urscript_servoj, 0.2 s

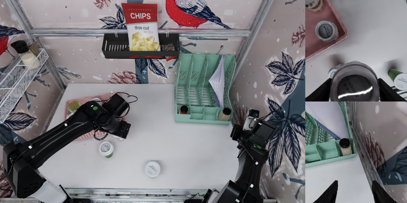R joints -39 65 43 -15 -16 -12, 301 -478 187, 77 -24 -59, -30 -95 -1, 54. L joints -40 92 86 -66 -7 -21, 282 90 194, 30 -9 -95, -31 -95 -1, 73. Camera -110 -65 877, 64 0 -77, 1 -100 0
servoj([-0.6741, 1.1403, 0.7524, -0.2595, -0.2813, -0.2134]) # right
rq_move(93) # right
servoj([-0.7056, 1.6074, 1.4994, -1.1514, -0.1205, -0.3666]) # left
rq_move(37) # left

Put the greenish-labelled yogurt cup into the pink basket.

servoj([-0.4596, 1.5345, 1.4577, -1.1217, -0.0795, -0.2235]) # left
rq_move(49) # left
